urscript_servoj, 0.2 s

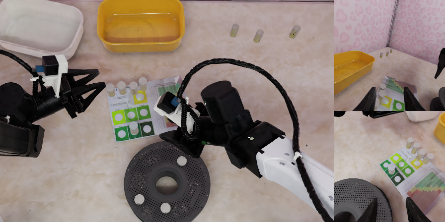R joints 33 86 50 -10 -25 -20, 287 -29 131, 28 70 -66, 91 -41 -5, 42. L joints -3 117 39 83 61 -17, 401 138 149, 45 -89 3, -87 -43 23, 42. Camera 20 -6 877, 38 -2 -92, -1 -100 2
servoj([0.5806, 1.4979, 0.8678, -0.1712, -0.4402, -0.3556]) # right
rq_move(139) # right
servoj([-0.0475, 2.0384, 0.6814, 1.4460, 1.0589, -0.3028]) # left
rq_move(140) # left

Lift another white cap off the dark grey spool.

servoj([0.6803, 1.3167, 0.7717, -0.2843, -0.1985, -0.1880]) # right
rq_move(140) # right
